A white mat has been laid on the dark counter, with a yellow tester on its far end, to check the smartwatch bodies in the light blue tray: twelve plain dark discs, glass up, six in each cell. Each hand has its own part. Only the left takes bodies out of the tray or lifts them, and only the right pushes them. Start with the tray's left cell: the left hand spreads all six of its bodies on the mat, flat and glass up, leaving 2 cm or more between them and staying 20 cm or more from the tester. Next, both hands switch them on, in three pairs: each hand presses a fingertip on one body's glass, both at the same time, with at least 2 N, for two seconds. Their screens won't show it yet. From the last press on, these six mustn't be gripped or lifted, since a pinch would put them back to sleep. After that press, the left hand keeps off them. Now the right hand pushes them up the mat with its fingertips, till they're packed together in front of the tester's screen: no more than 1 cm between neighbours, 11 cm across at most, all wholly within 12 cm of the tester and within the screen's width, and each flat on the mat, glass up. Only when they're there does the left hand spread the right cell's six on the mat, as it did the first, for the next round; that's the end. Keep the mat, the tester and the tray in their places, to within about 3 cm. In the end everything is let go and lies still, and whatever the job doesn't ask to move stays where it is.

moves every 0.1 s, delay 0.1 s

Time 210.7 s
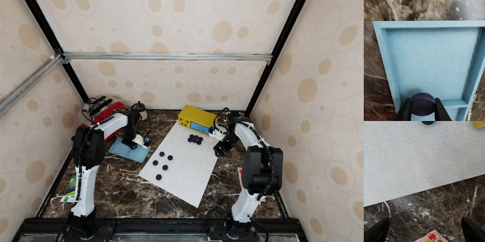C548 R557688363488599512569500572093 L434704378499600494466494406028

L549468437504506498500
L550485434505505498500
L550498440506503497500
L543508456507501496500
L537513471508499495500
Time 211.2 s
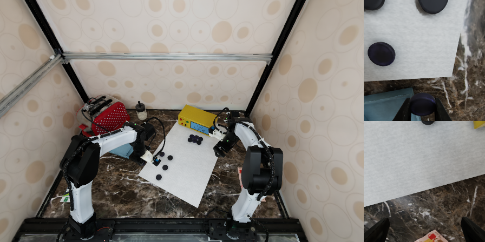C548 R557688363488599512569500572093 L451700348496599491455490411028

L526514491508497494500
L517514505508496494500
L512508513508497494500
L510506513507498495500
L508502510506499496516
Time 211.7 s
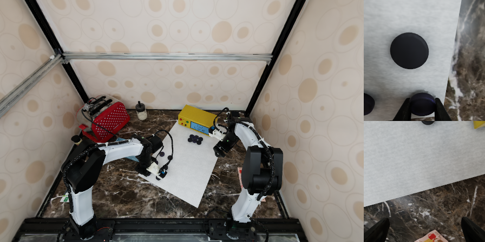C548 R557688363488599512569500572093 L458708340497600493455493411028

L506500509505499497516
L505498508504499498511
L505497508503499498500
L505497508503499498500
L505497508503500498500
L505497508503500498500
L504497507503500498500
L504497506503500498500
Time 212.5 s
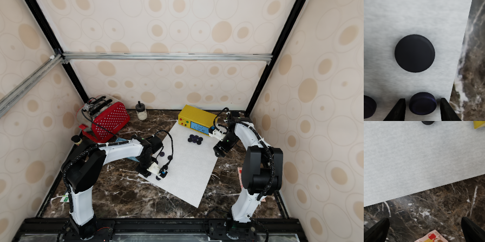C548 R557688363488599512569500572093 L458709341499600495456495410042

L503497505
L501497502
L500497501
L500497500
L500498500
L499498500
L499498500
L499498500
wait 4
L500485500
L500472500
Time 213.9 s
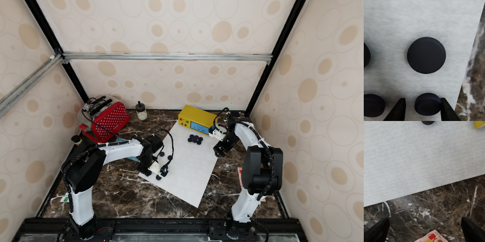C548 R557688363488599512569500572093 L460709342501600497456498410042

L493457507
L485449512
L466452526498500502540
L450460537497501503540
L439478544496502503533
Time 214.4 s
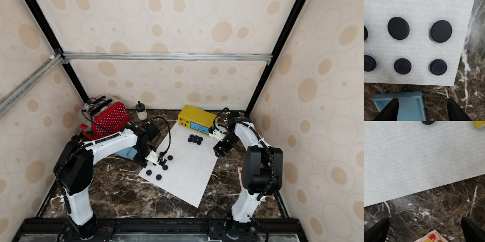C548 R557688363488599512569500572093 L458693349503600501457503410060

L436496546494504504512
L439512544492506505507
L444518545492507504500
L458516533493508503500
L469512523495507502500
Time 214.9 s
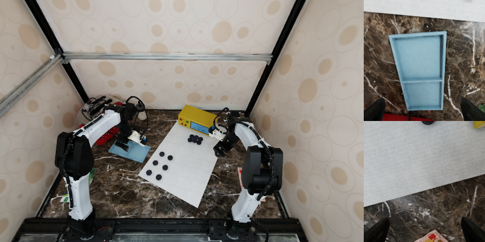C548 R557688363488599512569500572093 L434685372502600502462503408093

L485512507494507502500
L494512499494506501500
L498514495494504501500
L499514495494503501500
L500514496495503501500
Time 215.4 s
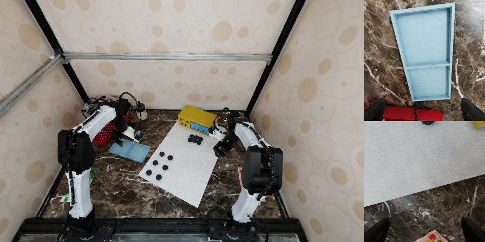C548 R557688363488599512569500572093 L426684379501600502458502409093

L500514496495502501500
L500512497496502501500
L500508498
L500504498
hold
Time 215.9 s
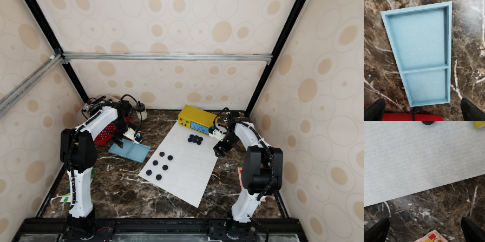C548 R557688363488599512569500572093 L426688378501600498456498410093

hold
hold
hold
hold
hold
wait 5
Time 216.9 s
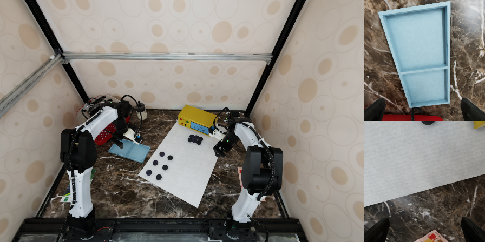C548 R557688363488599512569500572093 L426688378500600497456498410093

hold
hold
hold
hold
hold
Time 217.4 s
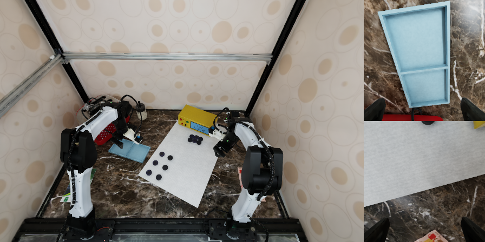C548 R557688363488599512569500572093 L426688378500600497456498410093

done
